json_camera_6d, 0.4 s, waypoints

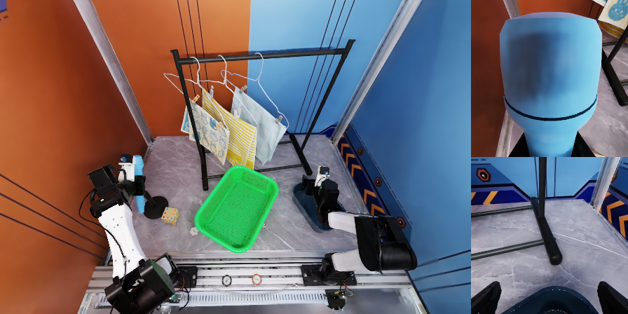R 374 101 917, 13 -51 85, 99 10 -9, 93. L -379 85 758, -5 -22 97, 100 1 6, 36. Camera 877, 0 -64 -77
{"right": {"position": [0.374, 0.101, 0.917], "rotation": [0.037, -0.855, -0.518, 0.991, 0.100, -0.094], "gripper": 0.093}, "left": {"position": [-0.379, 0.085, 0.758], "rotation": [0.025, -0.974, -0.224, 0.998, 0.012, 0.058], "gripper": 0.036}}

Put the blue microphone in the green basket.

{"right": {"position": [0.374, 0.101, 0.917], "rotation": [0.037, -0.855, -0.518, 0.991, 0.100, -0.094], "gripper": 0.093}, "left": {"position": [-0.377, 0.058, 0.751], "rotation": [0.020, -0.977, -0.214, 0.998, 0.006, 0.065], "gripper": 0.025}}
